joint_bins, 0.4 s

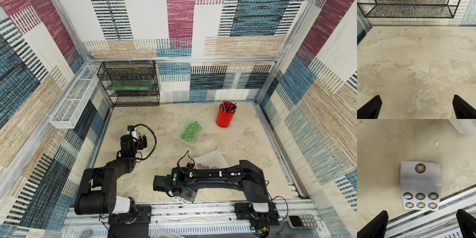R joints 81 114 91 -70 11 108, 90 49 84, 18 -8 -98, -45 -90 -1, 90. L joints 0 82 26 30 -2 -1, 386 312 104, 89 4 -45, 4 -100 0, 90. Camera -111 61 879, 63 0 -78, -3 -100 -2

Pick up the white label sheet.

128 135 104 161 128 120 255 128 128 128 128 128 128 255
